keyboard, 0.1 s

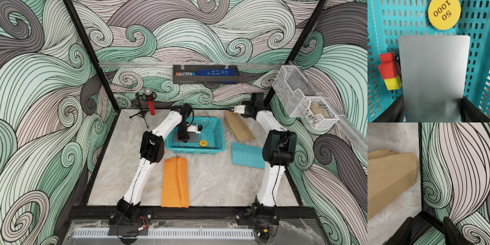R 398 710 730, 0 63 77, -1 -77 63, 40. L 16 817 574, 18 98 3, 0 3 -100, 76. Camera 881, 0 76 65, 100 -1 0

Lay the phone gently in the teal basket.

R> x1 L> f5 w1 x41
